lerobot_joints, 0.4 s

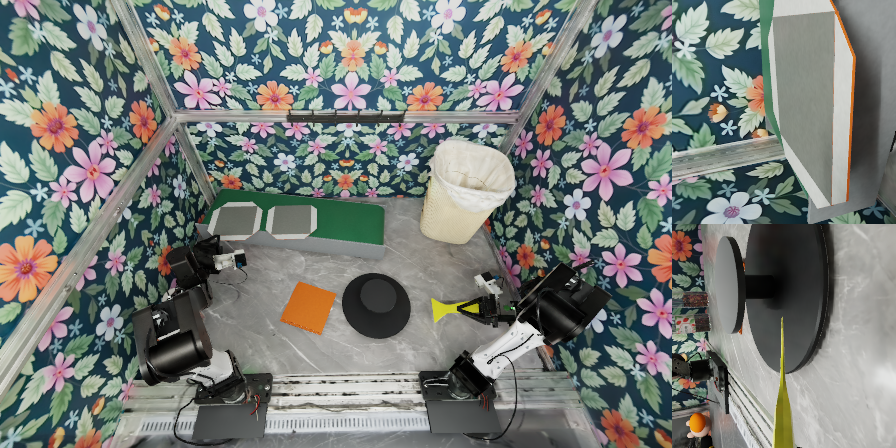R joints -53 106 54 -90 -46 -69, 176 -341 109, 24 87 -42, 1 -44 -90, 7. L joints 26 83 29 36 28 101, 387 403 158, 95 -6 -29, -29 7 -96, 44. Camera -146 42 898, 64 -2 -77, -2 -100 1
{"right_j1.pos": -53.0, "right_j2.pos": 106.4, "right_j3.pos": 53.6, "right_j4.pos": -90.1, "right_j5.pos": -45.9, "right_j6.pos": -68.7, "right_grip.pos": 8, "left_j1.pos": 25.5, "left_j2.pos": 83.5, "left_j3.pos": 29.3, "left_j4.pos": 35.8, "left_j5.pos": 28.0, "left_j6.pos": 101.1, "left_grip.pos": 47}

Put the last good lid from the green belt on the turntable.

{"right_j1.pos": -53.0, "right_j2.pos": 106.3, "right_j3.pos": 53.5, "right_j4.pos": -94.2, "right_j5.pos": -46.1, "right_j6.pos": -69.0, "right_grip.pos": 0, "left_j1.pos": 24.3, "left_j2.pos": 102.8, "left_j3.pos": 25.1, "left_j4.pos": 71.8, "left_j5.pos": 27.5, "left_j6.pos": 94.6, "left_grip.pos": 48}
